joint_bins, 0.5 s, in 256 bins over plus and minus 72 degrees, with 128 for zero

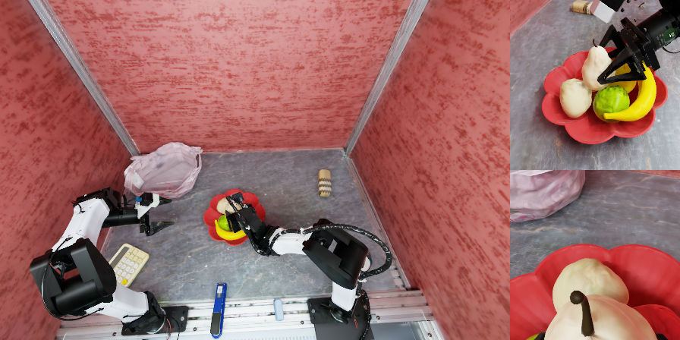R joints 51 107 50 31 18 15, 348 45 97, 77 47 -43, 48 -87 -7, 58. L joints 23 93 69 -79 66 109, 292 262 204, 27 -87 -40, -96 -26 -9, 80. Camera -62 -17 865, 62 -3 -78, -5 -100 0

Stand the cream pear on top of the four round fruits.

128 128 128 128 129 128 230 128 128 128 128 128 128 216
